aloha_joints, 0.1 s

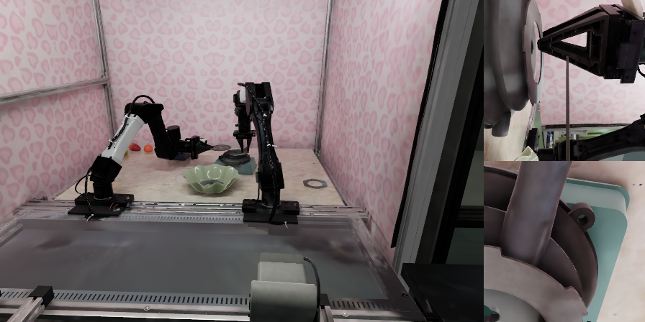R joints 18 126 112 -78 2 16, 404 -182 99, -2 -3 -100, 2 -100 3, 19. L joints -23 136 66 77 73 -96, 377 -25 114, -9 -100 3, 0 3 100, 2. Camera -998 -292 536, 94 8 -33, 9 -100 0
[-0.395, 2.377, 1.147, 1.347, 1.267, -1.674, 0.02, 0.308, 2.196, 1.958, -1.353, 0.033, 0.284, 0.21]

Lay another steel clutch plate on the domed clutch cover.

[-0.312, 2.376, 1.136, 1.365, 1.337, -1.712, 0.00, 0.308, 2.209, 2.049, -1.416, 0.033, 0.183, 0.09]
